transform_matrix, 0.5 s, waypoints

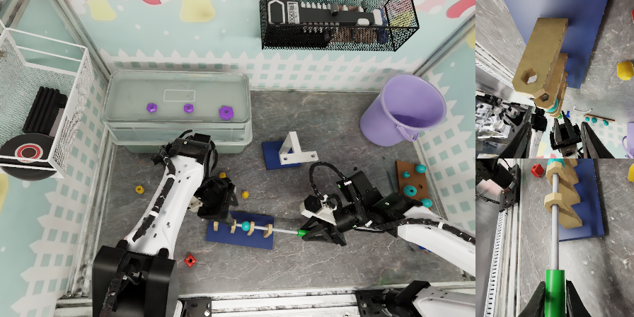R 188 -60 83, -23 74 -63, 87 -13 -47, 19. L 244 149 124, -33 -53 -78, 94 -27 -21, 47. Camera 127 179 750, 40 -8 -91, -4 -100 7
right matrix: 0.429 0.873 -0.233 0.188 0.663 -0.129 0.737 -0.060 0.613 -0.471 -0.634 0.083; gripper: 0.019
left matrix: 0.096 0.941 -0.326 0.244 0.804 -0.266 -0.532 0.149 -0.587 -0.211 -0.781 0.124; gripper: 0.047

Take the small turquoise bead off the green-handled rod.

right matrix: 0.429 0.873 -0.232 0.188 0.663 -0.130 0.738 -0.060 0.614 -0.470 -0.634 0.084; gripper: 0.000
left matrix: -0.035 0.943 -0.330 0.229 0.790 -0.176 -0.587 0.139 -0.612 -0.281 -0.740 0.119; gripper: 0.045
